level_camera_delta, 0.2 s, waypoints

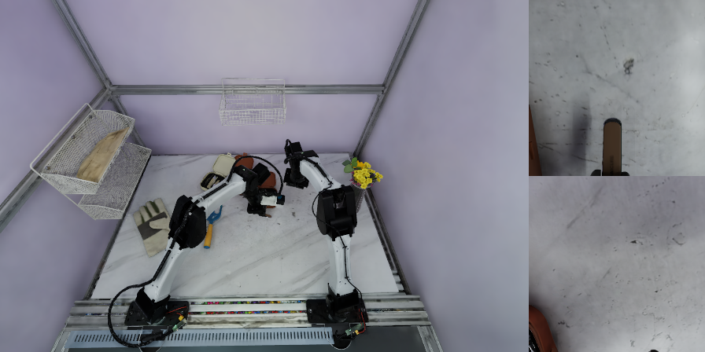R 135 805 602, 0 97 26, 97 6 -24, 23. L -6 829 472, 31 94 -11, -9 -8 -99, 11. Camera 883, 0 78 63, 100 0 0

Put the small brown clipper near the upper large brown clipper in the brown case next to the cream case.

R500500500500500500499 L484490535506469501489
